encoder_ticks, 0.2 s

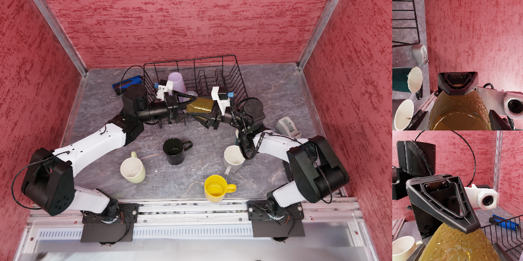R joints 26 84 36 60 -48 12, 288 -24 275, 26 96 12, 97 -26 -5, 65. L joints -31 81 51 21 42 -82, 296 -9 277, 27 -95 -12, -1 -13 99, 60. Camera -159 -29 889, 50 1 -87, -2 -100 -2
2341,3004,2454,2733,1500,2189,65,1695,2970,2630,2285,2527,1120,60

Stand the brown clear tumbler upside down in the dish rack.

2335,2998,2444,2744,1491,2194,24,1689,2970,2632,2287,2525,1120,20
